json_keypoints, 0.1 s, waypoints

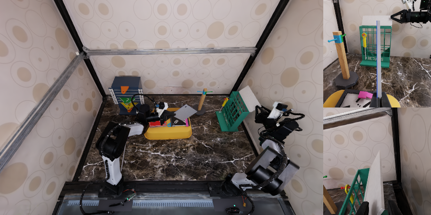R 362 -512 281, 100 0 0, 0 -99 -17, 22. L 376 -18 210, 16 -99 0, -99 -16 0, 5. Camera -123 54 879, 64 0 -77, -1 -100 -1
{"right": {"points": [242.4, -511.9, 281.2, 362.4, -491.3, 284.5, 362.4, -532.2, 277.4]}, "left": {"points": [357.4, 100.9, 210.3, 364.1, -19.5, 210.1, 388.7, -15.6, 210.0]}}

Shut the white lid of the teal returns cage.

{"right": {"points": [244.5, -465.3, 290.5, 365.0, -453.5, 285.4, 363.9, -484.7, 297.8]}, "left": {"points": [357.7, 101.1, 211.2, 366.2, -19.1, 211.0, 386.0, -16.0, 211.1]}}
